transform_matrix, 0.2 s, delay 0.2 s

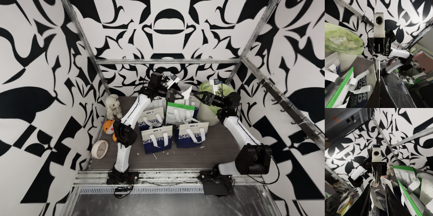R 359 -146 426, 32 94 12, 80 -20 -57, 31. L 356 -66 405, -27 -96 -10, -80 16 58, 0. Camera -118 61 893, 63 -2 -78, -1 -100 1
right matrix: 0.513 0.798 0.315 0.359 -0.274 -0.195 0.942 -0.146 0.813 -0.570 0.119 0.426; gripper: 0.031
left matrix: 0.539 -0.798 -0.272 0.356 -0.241 0.163 -0.957 -0.066 0.807 0.581 -0.104 0.405; gripper: 0.000

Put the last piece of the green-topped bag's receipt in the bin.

right matrix: 0.535 0.793 0.292 0.355 -0.260 -0.174 0.950 -0.142 0.804 -0.584 0.113 0.424; gripper: 0.032
